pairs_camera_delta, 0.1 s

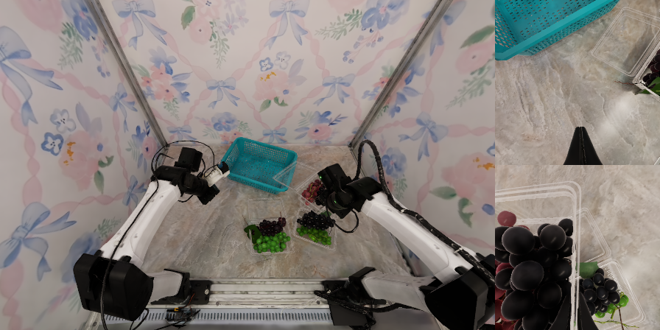R 325 150 694, 22 30 93, 64 68 -36, 4. L -124 104 690, 38 30 88, 63 61 -48, 0. Camera 797, 0 -63 -78

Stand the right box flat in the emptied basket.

R: position x=-40 y=-50 z=+14 rotation rx=+6.1 ry=-6.0 rz=-4.2 grip=-4 | L: position x=+0 y=+0 z=+0
